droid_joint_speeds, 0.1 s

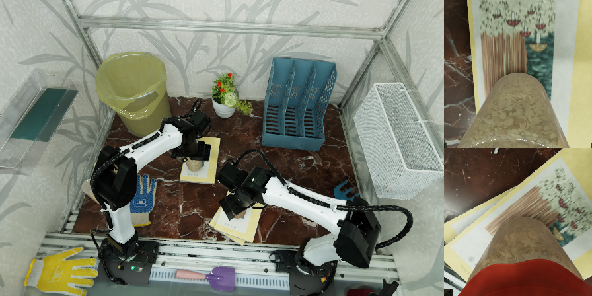R joints 59 83 64 -61 4 22, 156 -70 123, 15 11 -98, 59 -81 0, 94. L joints -30 107 86 -59 -6 -29, 342 115 102, 20 0 -98, -3 -100 -1, 94. Camera -143 -29 938, 54 3 -84, 6 -100 0

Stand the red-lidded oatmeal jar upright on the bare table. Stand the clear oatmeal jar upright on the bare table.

[-0.03, 0.00, -0.06, 0.07, -0.01, -0.02, 0.00, 0.00, 0.02, -0.03, 0.05, 0.00, 0.00, 0.00]
